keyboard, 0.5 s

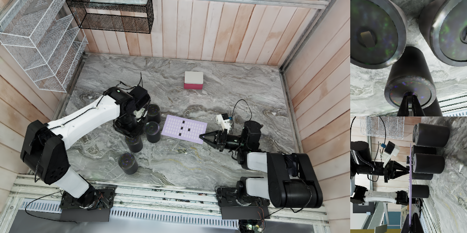R 117 747 331, -97 9 24, 11 99 7, 1. L -164 761 342, -2 100 -3, 89 1 -45, 5. Camera 871, 1 87 49, 100 -1 0

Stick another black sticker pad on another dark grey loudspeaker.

R> x1 L> a1 x5
